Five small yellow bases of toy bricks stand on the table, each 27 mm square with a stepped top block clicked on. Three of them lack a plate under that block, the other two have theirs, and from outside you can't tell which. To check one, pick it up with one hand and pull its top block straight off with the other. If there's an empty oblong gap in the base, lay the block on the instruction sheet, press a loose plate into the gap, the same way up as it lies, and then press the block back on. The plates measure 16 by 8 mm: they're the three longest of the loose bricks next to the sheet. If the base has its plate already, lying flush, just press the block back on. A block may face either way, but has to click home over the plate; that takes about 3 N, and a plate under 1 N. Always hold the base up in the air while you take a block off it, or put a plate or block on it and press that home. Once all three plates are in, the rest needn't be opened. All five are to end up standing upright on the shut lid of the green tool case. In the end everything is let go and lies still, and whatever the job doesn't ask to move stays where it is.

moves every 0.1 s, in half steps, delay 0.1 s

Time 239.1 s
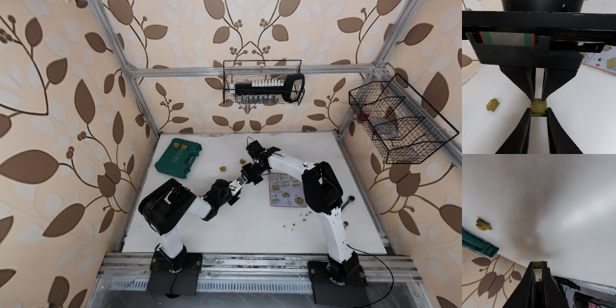C551 R505709370449586498555531423013 L502709367554549568561532428025

R527462502506506492500 L521464508510504488490
R518474502504504493500 L513476507507502493490
R510488502503502494500 L504490504
R507496502 L501496504
R506496503 L500498503
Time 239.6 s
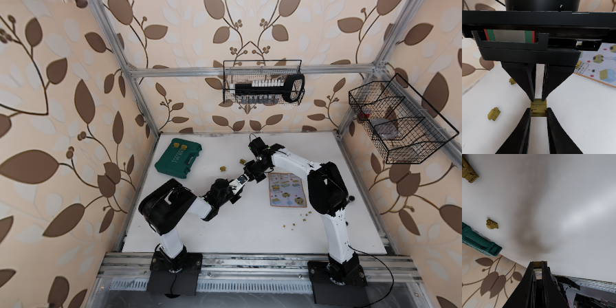C551 R508705371451587501554531422013 L505705367559543569561532428025

R503496503 L500496503
R503496503 L500498503
R503496503 L500498503
R503496503
R503496503
R501496501503502497506
R501496501503502497506
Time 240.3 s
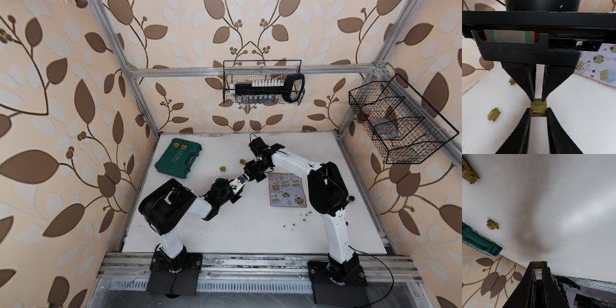C551 R508705371451587501554531422013 L505705367559543569561532428025

R503496500502502496506
R504498499 L496498504
R503498500 L496498504
R503496500 L496498504
R510484499496498501500 L497498503
R517472498491496508500 L496498504
R527456496491496508500 L496500501
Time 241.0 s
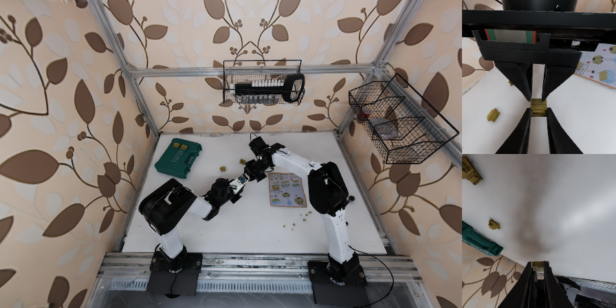C551 R508704372450586501554532422018 L505704367559542569561532428025

R533448491493496504500 L492508497
R547448491496498498500 L489518494496498504490
R561448495 L485524495493496507490
R569460474497484489540 L482534495491494508490
R569470457498470483540 L479542495488494511490
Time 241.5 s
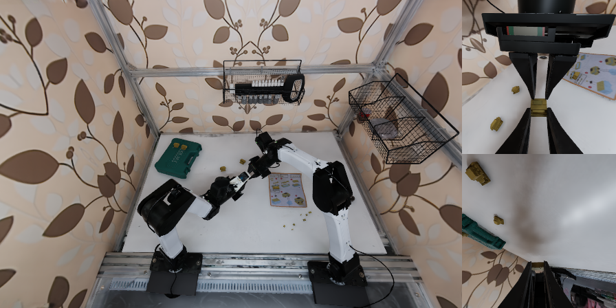C551 R515699371447585495555530422037 L508696369563533570562533429025

R564476451503458480523 L478560491483494516490
R562478458506454480500 L478570488480496519490
R566490476508450479500 L479568487480496519490
R570500492508450479500 L482564487481498518490
R573518505506448478500 L485556487484500515490
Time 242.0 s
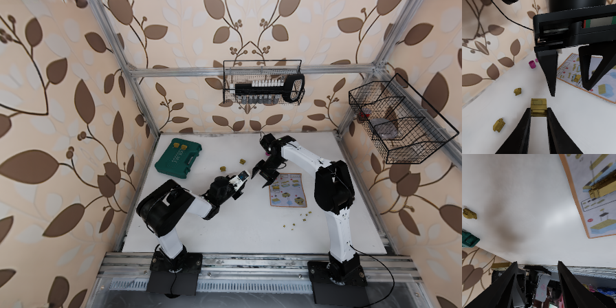C551 R524699365459590484577524441060 L507698369561535571562533429025

R581542504501448472500 L488544487488500511490
R581548501499448470500 L492526491493500507490
R581544501499448470500 L496510496
R562520499499462479500
R559514502501464480500 L501496501
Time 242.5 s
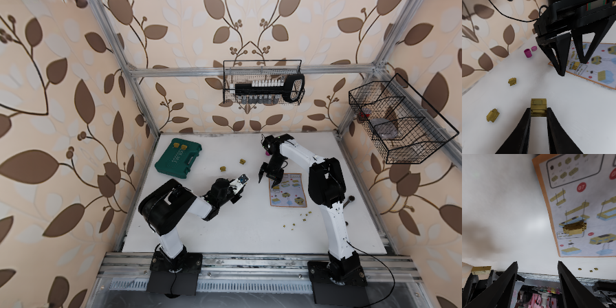C551 R535710367477594475593513466060 L505704367559543568561532427025

R557512502499466482500 L501494501
R555514503499468482500 L501494501
R545510501499476484500 L501494501
R542506498498480486500 L501494501
R540502501499482487500 L501496501
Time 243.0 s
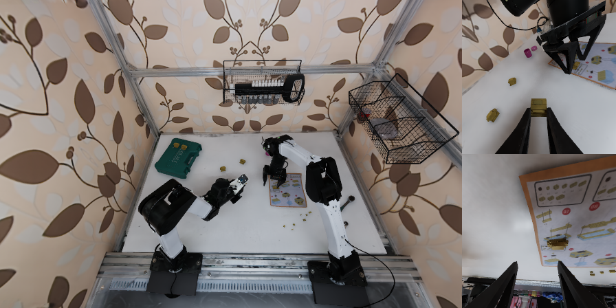C551 R540714367488595473598508483060 L505704367559543568561532427025

R538504500498484486500 L501494501
R537504501498486486500 L501496501
R535504502496488487500 L501496501
R535500502497488489500 L501496501
R535500502497488489500
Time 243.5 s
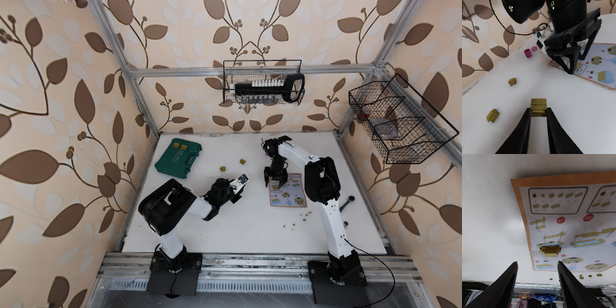C551 R543717368494596472600504492060 L506704367559542568561532427025

R531496498497490489500
R527494496497494491500
R523492495496498493500
R520492495496500493500
R520492495496500493500
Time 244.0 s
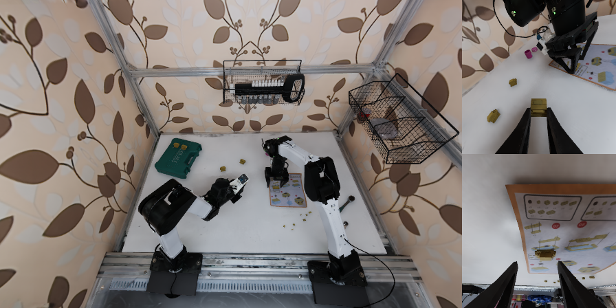C551 R545717368496596473600503496060 L506704367559542569561532427025

R520492495496500493500
R518492496496500493500
R511492497
R504494499
hold
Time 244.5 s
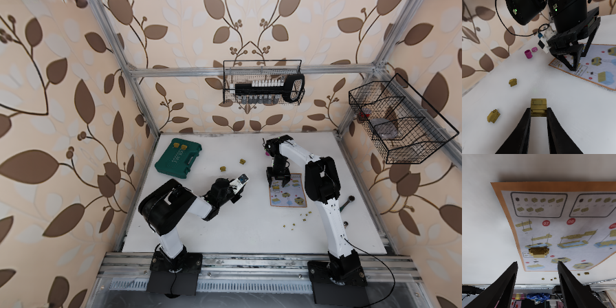C551 R547716368499596471600500496060 L506704367559542569561532427025

hold
hold
hold
hold
hold
R500508508501494501489
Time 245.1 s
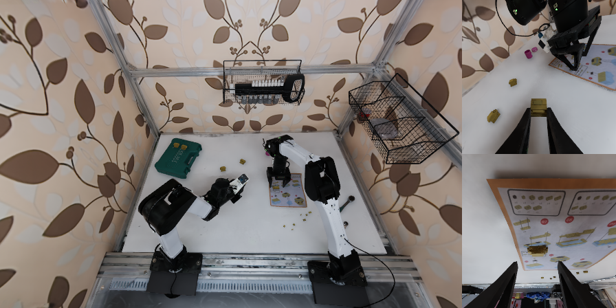C551 R548716368500596471600499496060 L506704367559542569561532427025

R501514513501488501489
R501518516501482501494
R501514510500484500500
R503512506500490500500
R501512501
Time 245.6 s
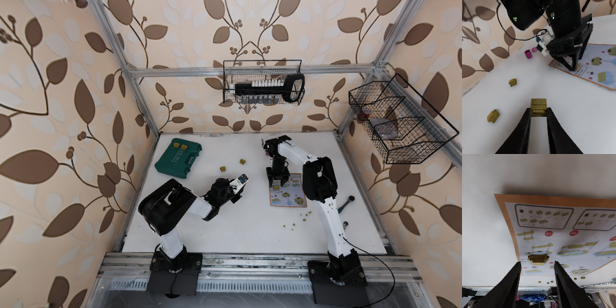C551 R547719370501596471600499503050 L506704367559542569561532427025

R503514500
R500518500
R500518500
R500516500
R501514499
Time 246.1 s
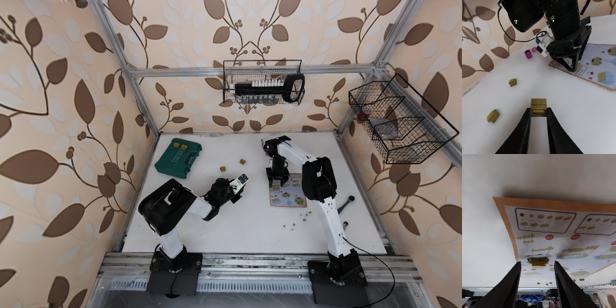C551 R547720370502596471600499504050 L506704367559542569561532427025

R501512499
R501512499
R501512499
R501510499
R500506500
hold
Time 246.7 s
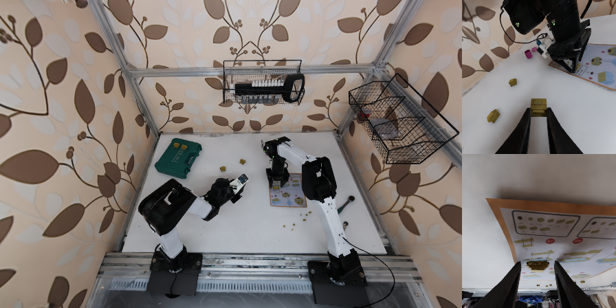C551 R547721370502596471600499504050 L506704367559542569561532427025

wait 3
R500502500
hold
hold
R500502500500500500460
R500502500500500500460
R501502501500500500469
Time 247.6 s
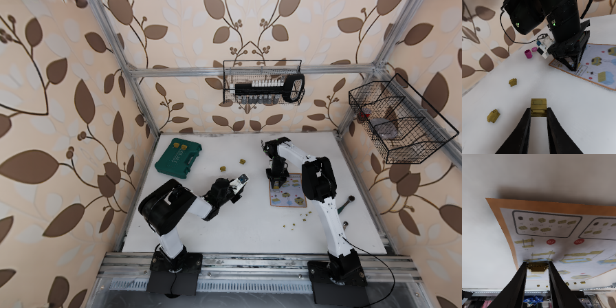C551 R547721370501596471600500504032 L506704367559542569561532427025

R501502501500500500470
R500502500500500500470
R500494503
R498486504
R497472506501514507490
R497456506501528513490
R491442503502540517490
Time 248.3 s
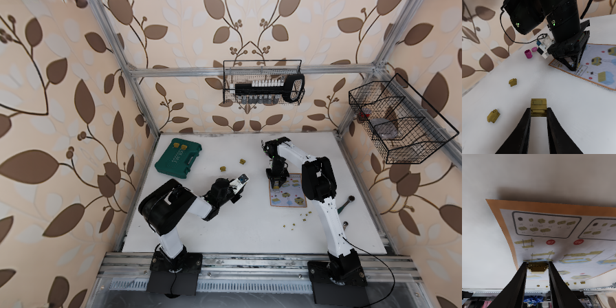C551 R548721370500596470600501502032 L506704367559542569561532427025

R484430501504550521490
R462418495506552524490
R441408496509554527490
R427406495511556529490
R415410492511556529490
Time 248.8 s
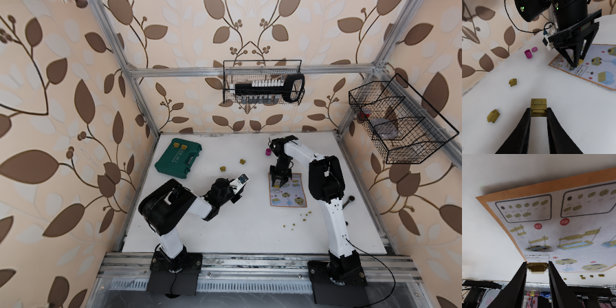C551 R545715369483595473596509473032 L506704367559542569561532427025

R410414489511554529490
R408414490509556530490
R411412493509556530490
R412410498510558531490
R411412502510558531490
